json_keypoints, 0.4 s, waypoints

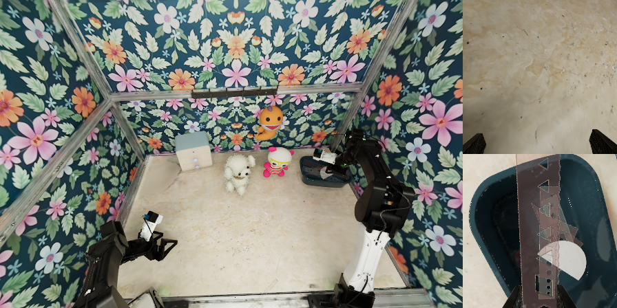R 492 -422 122, 35 10 -93, 83 -50 26, 30. L 214 295 91, 45 -60 -66, -48 -79 38, 91. Camera -47 37 824, 69 0 -73, -3 -100 -3
{"right": {"points": [449.9, -434.7, 234.0, 471.4, -409.7, 115.9, 512.8, -434.5, 128.8]}, "left": {"points": [159.9, 366.7, 170.5, 187.3, 251.2, 112.2, 241.1, 338.7, 69.9]}}

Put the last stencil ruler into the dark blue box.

{"right": {"points": [473.0, -454.4, 229.0, 510.4, -435.3, 116.1, 526.7, -445.5, 121.6]}, "left": {"points": [161.3, 366.5, 172.5, 187.2, 251.0, 113.3, 241.4, 338.9, 70.8]}}
